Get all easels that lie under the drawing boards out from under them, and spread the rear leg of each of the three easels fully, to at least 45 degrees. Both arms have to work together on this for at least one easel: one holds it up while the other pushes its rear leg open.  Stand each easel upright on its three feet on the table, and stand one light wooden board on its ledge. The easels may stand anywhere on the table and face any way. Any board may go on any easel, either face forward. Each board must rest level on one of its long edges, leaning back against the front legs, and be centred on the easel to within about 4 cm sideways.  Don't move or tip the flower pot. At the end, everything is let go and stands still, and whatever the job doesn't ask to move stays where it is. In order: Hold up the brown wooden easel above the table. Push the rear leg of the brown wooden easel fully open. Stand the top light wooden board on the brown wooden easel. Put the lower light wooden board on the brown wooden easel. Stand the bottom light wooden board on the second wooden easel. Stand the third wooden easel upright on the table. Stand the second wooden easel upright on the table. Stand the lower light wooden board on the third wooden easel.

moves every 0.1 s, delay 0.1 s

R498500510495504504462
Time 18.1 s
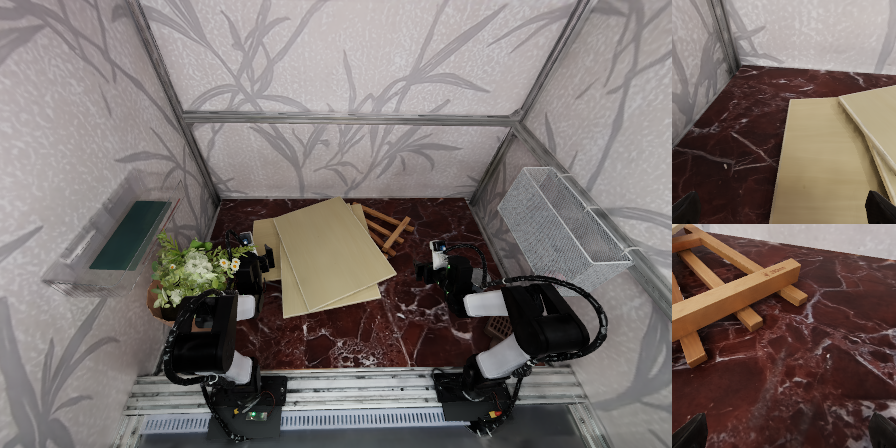C549 R588705385486544589598492519093 L434691385474529592596504526092

R497501520490509508462
R494499529487513511479
R491499531485516513500
R489505525482517513500
R490508521481519512500
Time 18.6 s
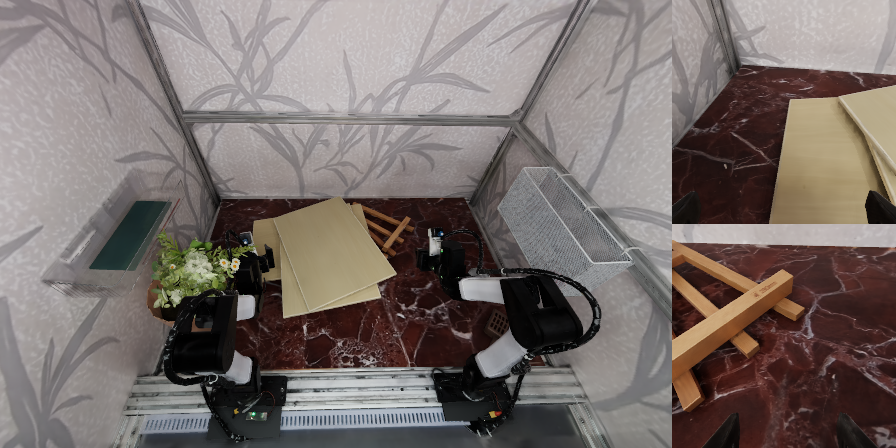C549 R585702396491552585600505508055 L434691385474529592596504526092

R489508517480521511500
R488506514480522510500
R486504510481523508500
R485503506481524507500
R482504502481525505500
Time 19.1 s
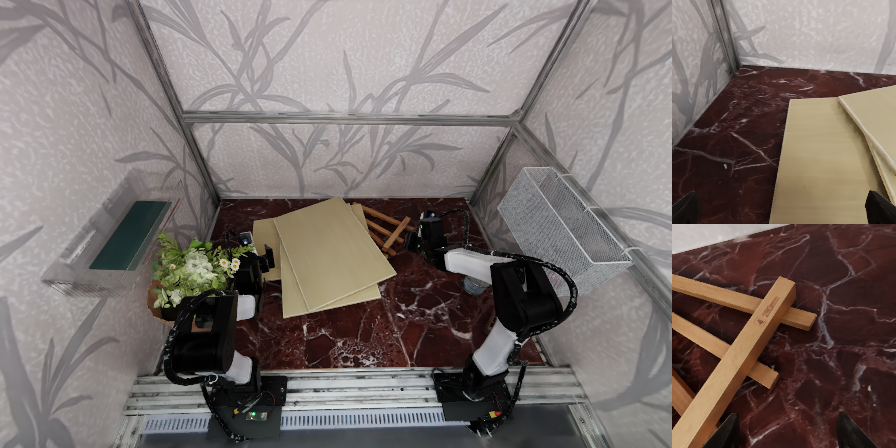C549 R577700405501567574597517484055 L434691385474529592596504526092

R481504499481526503500
R478506494482527500500
R480507490484526498500
R487508487487522496500
R493509485490518495500
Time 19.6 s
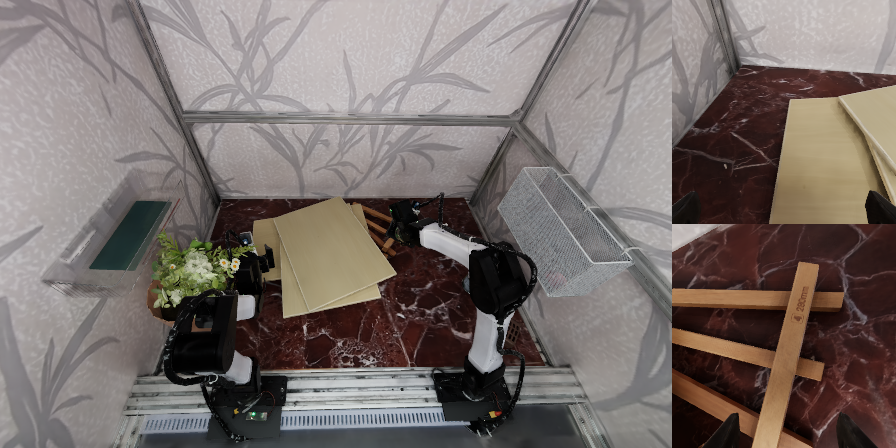C549 R563699408514579560589517458055 L434691385474529592596504526092

R497508486492516494500
R496505489494514494500
R495503492496511494500
R496502493497509495500
R498502494497508495500
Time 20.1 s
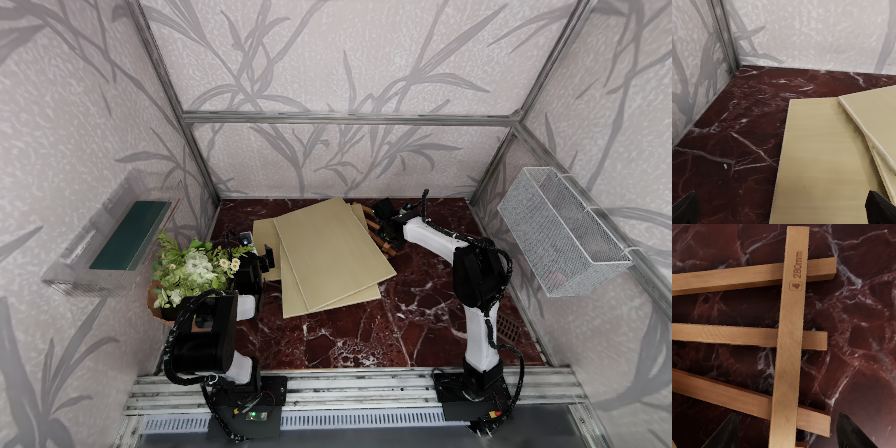C549 R559701405523582552583511446055 L434691385474529592596504526092

R498502495498508495500
R496501496498507495500
R496502495498506494500
R498501496498505495500
R502501496499504495500
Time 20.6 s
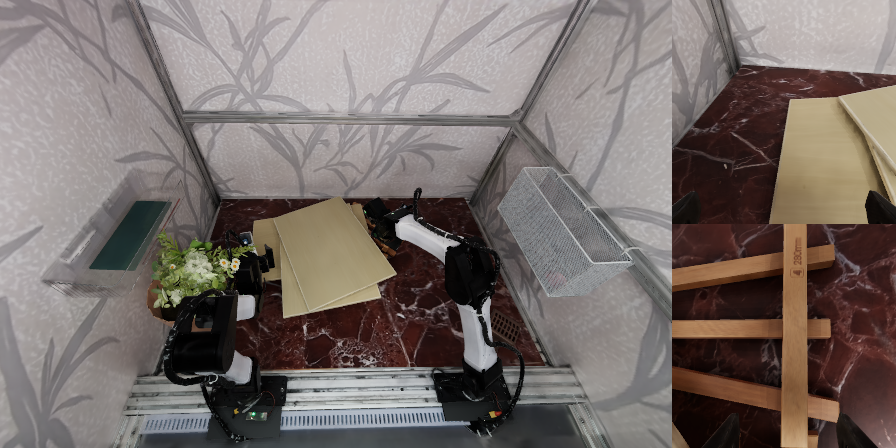C549 R556701404527583549580509441055 L434691385474529592596504526092

R505500496499503495500
R505500497499502495500
R504500498499502496500
R503500499500502496500
R502500499500501497500
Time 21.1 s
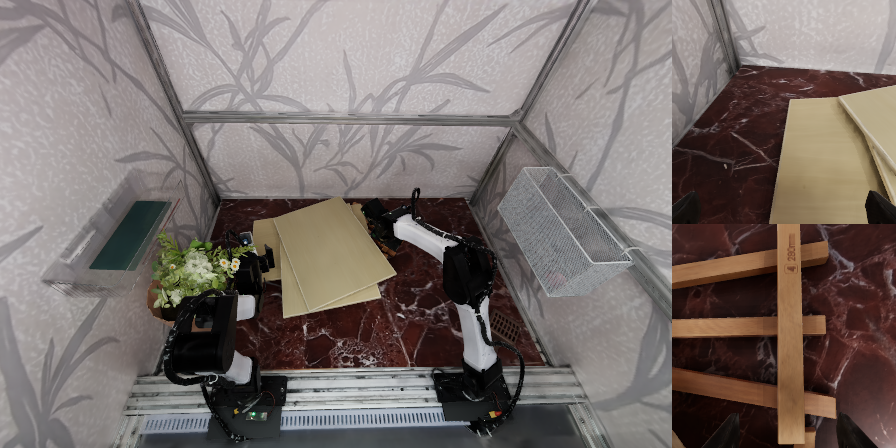C549 R556701404530583548579507439055 L434691385474529592596504526092

hold
hold
hold
hold
hold
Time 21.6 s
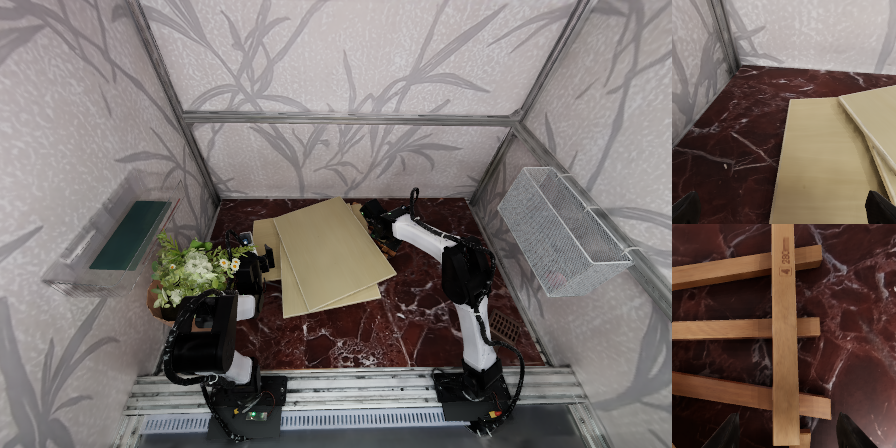C549 R557702403532582548579505439055 L434691385474529592596504526092

hold
R503507506501500501500
R506514512503499501500
R509520516
R510524515
R512523514
R511520512
R508515507
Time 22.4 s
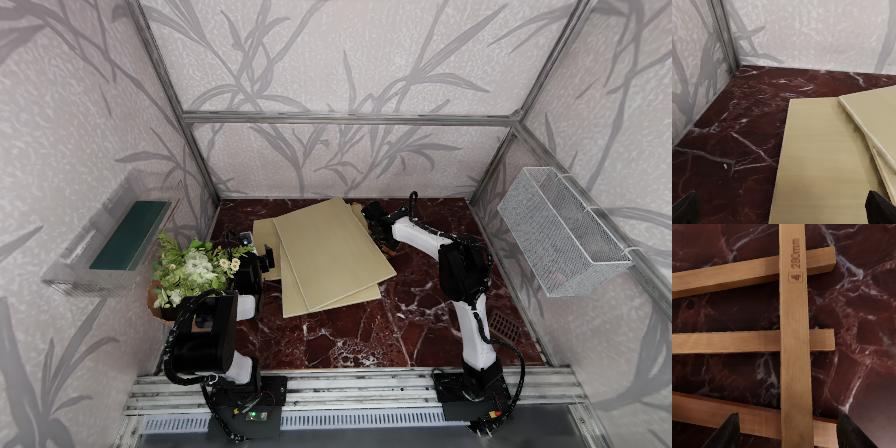C549 R558707408531581550579508439055 L434691385474529592596504526092

R506514505
R506514504
R507515505
R509516505
R509516505
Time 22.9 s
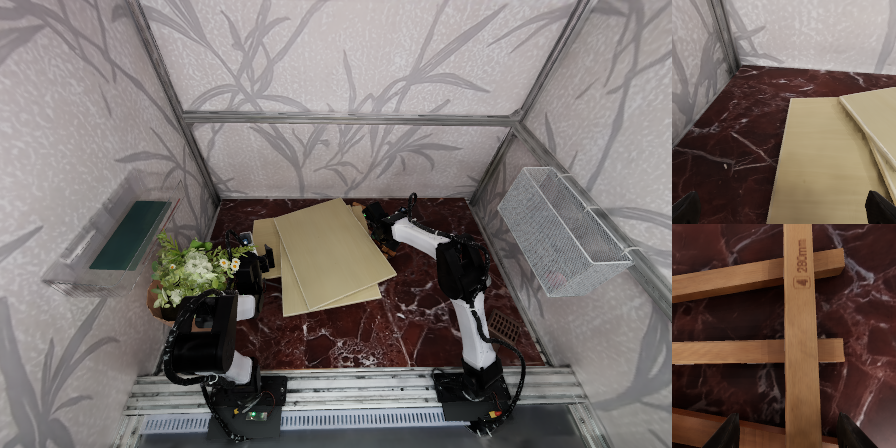C549 R559710410531580551579508439055 L434691385474529592596504526092

R507513504
R506511502
R504509500
R504507500
R505507499
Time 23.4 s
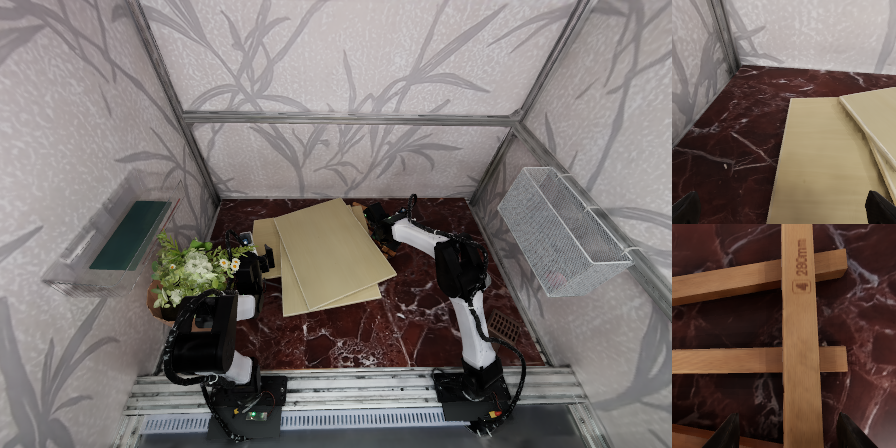C549 R560711411531580551579508439055 L434691385474529592596504526092

R505507499
R504506499
R501503500499499502460
R499501500500499501460
R498500500500499501464
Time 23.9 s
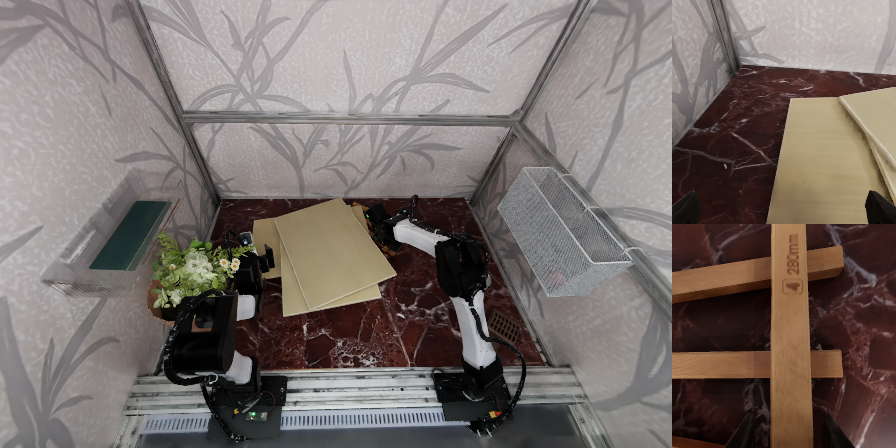C549 R561714411531581550579507440019 L434691385474529592596504526092

R498499500500500501481
R498499500500500501481
R498499500500500501481
R499500500
R499500500
R499500500
R499500499
R507497498 L513498493501502497460
R516495496501500501490 L527496487503504494460
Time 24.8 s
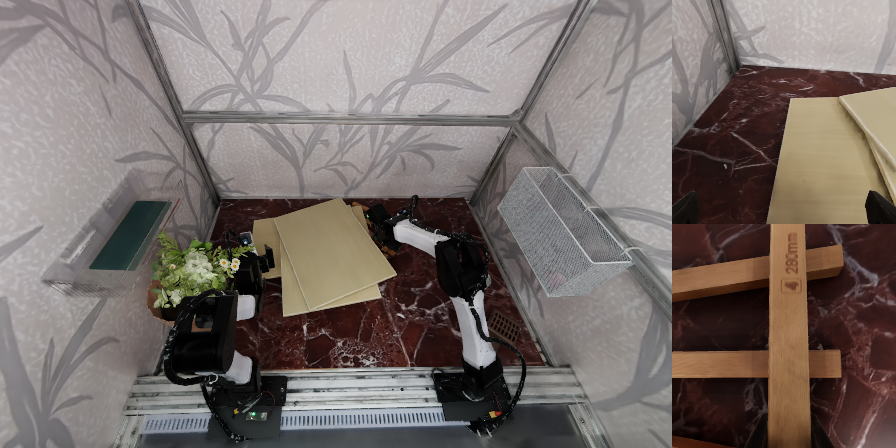C549 R561714411531581550580507440020 L434692385474529592597504526073

R524493494 L538494481504505492460
R523494495 L527494485503503493460
R525492497501502501490 L524495485503501492460
R525489497503501501490 L526496483503501490476
R528488495503501501490 L534497479503503489494
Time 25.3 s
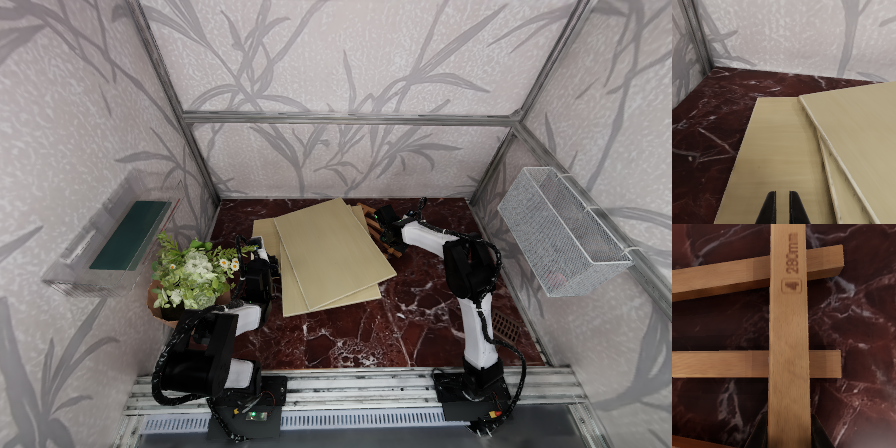C549 R568713409528581551581509441020 L449689379484526595598494518000

R523488497503501500490 L524497484502502491500
R523486500504502500490 L522496488503501491500
R523483501505501501490 L526495490503501491500
R526481499505501501490 L536494489504503490500
R522481501505501501490 L525493492504502491500
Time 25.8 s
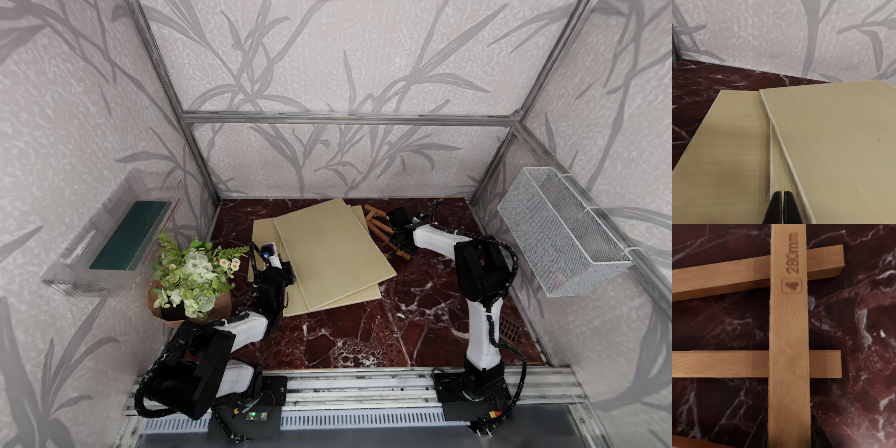C549 R577713406528582550580509441020 L464688374496524597598484508000

R521476503506501500490 L522489496505500491500
R518471504507501500490 L526485499506500491500
R520466504508501501490 L537481500507503490500
R516466506508501501490 L528482503506502491500
R511457508509501501490 L526478506507500490500
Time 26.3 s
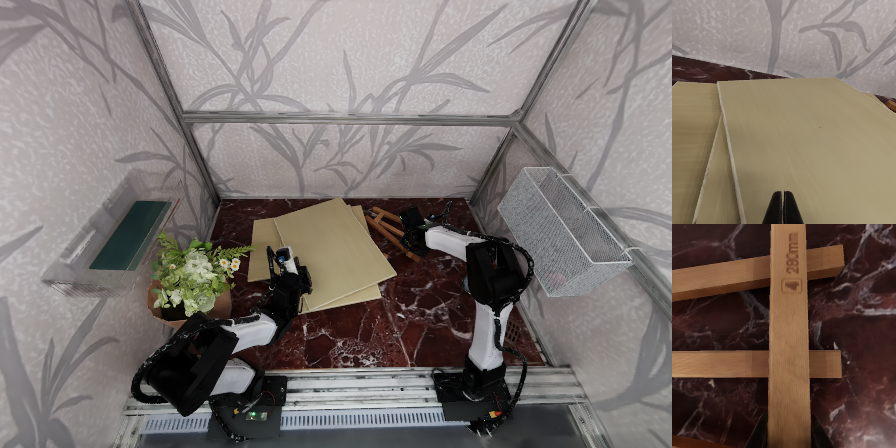C549 R585711404527583549579509440020 L478685372504520598597475501000

R505452507508501501490 L530478507508501490500
R503446506507501502490 L540477507508502490500
R501450508508501502490 L530480506507502491500
R499449508509502507490 L528478506508500490500
R497451505508503511490 L530477505508500490500
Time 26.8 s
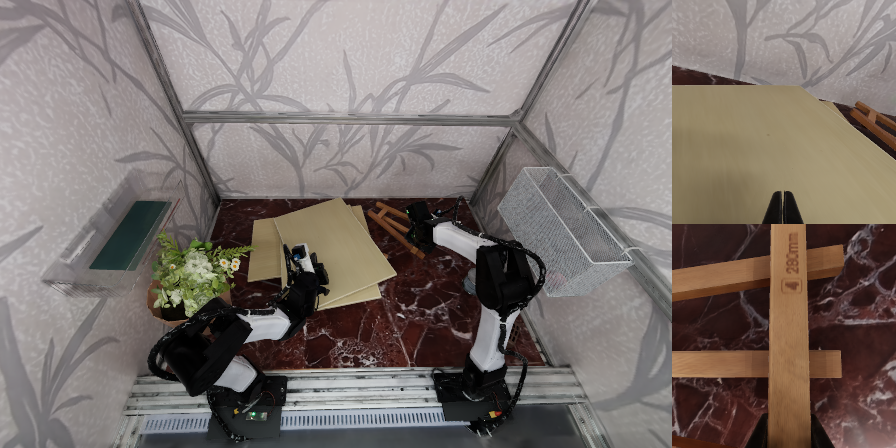C549 R585703402523584548580512441019 L490681374510514599594467495000

R495451504506503514490 L539477506508501489500
R496455506507504512490 L530479504507501491500
R493458506508504513490 L528479505507500490500
R491462503507504515490 L530480504507500489500
R489462503506505517490 L539478505508500488500
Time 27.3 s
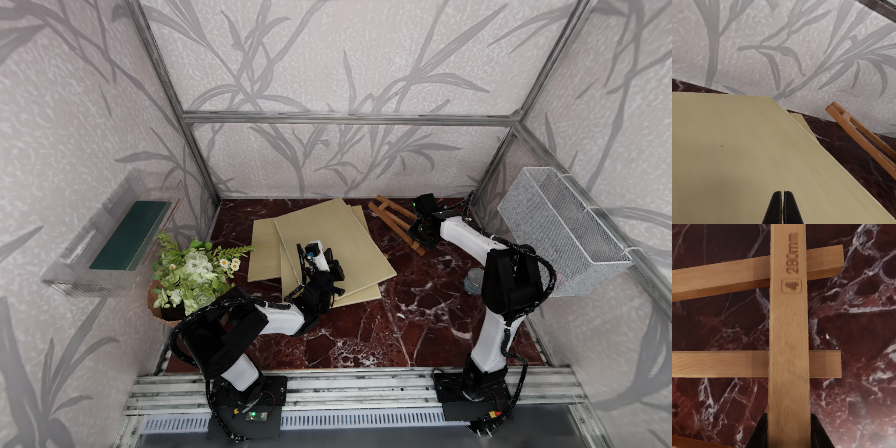C549 R582698401512588546577521439019 L503677375514507599591460490000

R492462506507505514490 L531482503506500490500
R490459507508505515490 L529481503506499490500
R488458506508504516490 L530481502506499489500
R486456505507504518490 L539481503507499488500
R490458507508504514490 L530485501505500491500
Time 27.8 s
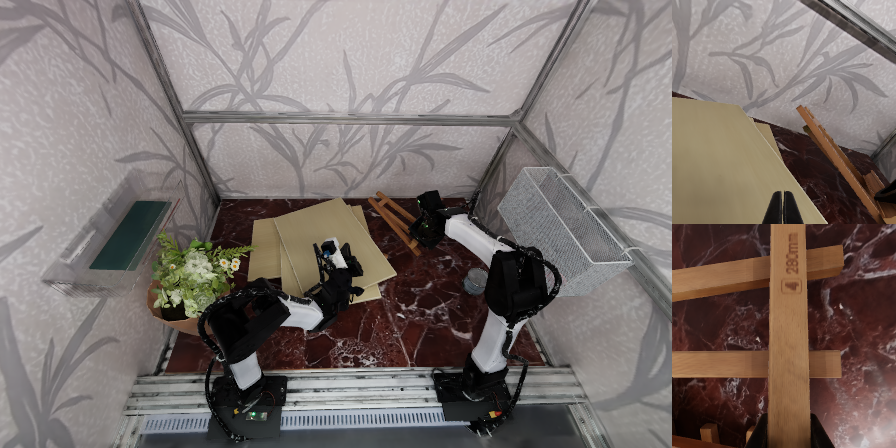C549 R578694399497590543569533435019 L520671376517497599586451484000

R488457506508504515490 L529486501505499490500
R487457504507504516490 L531486501505498490500
R484454504506504518490 L540486502506498488500
R488456506507504514490 L532490500504499491500
R487455505507503515490 L529491503504499492500
